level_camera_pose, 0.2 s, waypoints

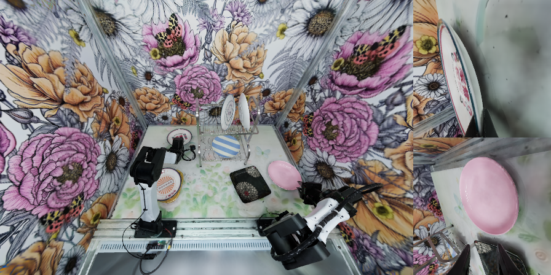R 487 664 237, 5 71 70, -7 70 -71, 31. L -199 771 574, -10 58 81, 6 81 -58, 6. Camera 796, 0 76 65, 100 0 0
R622666309505571570493570429031 L450693393490558581506581442006

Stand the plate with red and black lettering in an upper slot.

R622666309505572570493570429031 L450693393490559580507581441000
